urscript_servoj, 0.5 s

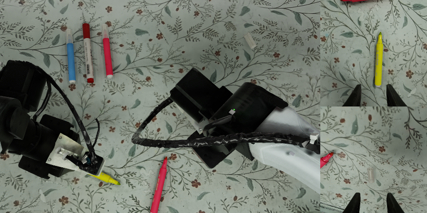R joints 36 97 70 -63 0 6, 243 -128 89, 3 -1 -100, 50 -87 2, 35. L joints -19 104 71 -62 22 102, 261 144 79, -20 -32 -93, -85 52 0, 36. Camera 154 -6 750, 26 -5 -97, -17 -99 0
servoj([0.6314, 1.6967, 1.2137, -1.0972, 0.0051, 0.1095]) # right
rq_move(158) # right
servoj([-0.3396, 1.8065, 1.2363, -1.0874, 0.3808, 1.7834]) # left
rq_move(157) # left

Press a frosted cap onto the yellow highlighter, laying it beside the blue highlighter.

servoj([0.6309, 1.7098, 1.1374, -1.0502, -0.0163, 0.1054]) # right
rq_move(155) # right
servoj([-0.3709, 1.8154, 1.1869, -1.0522, 0.4212, 1.7789]) # left
rq_move(155) # left
